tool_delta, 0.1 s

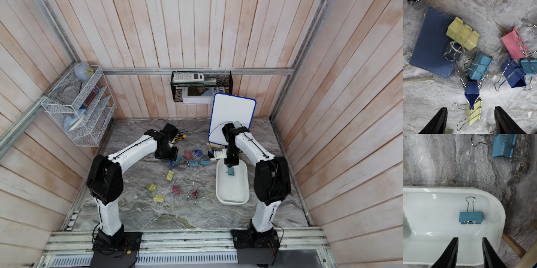R 146 795 449, -4 100 0, 5 1 100, 34. L -171 799 487, 3 97 22, 99 0 -17, 56. Camera 895, 0 78 63, 100 0 0

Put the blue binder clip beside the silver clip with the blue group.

R502495494501502499501 L500500500500500500501
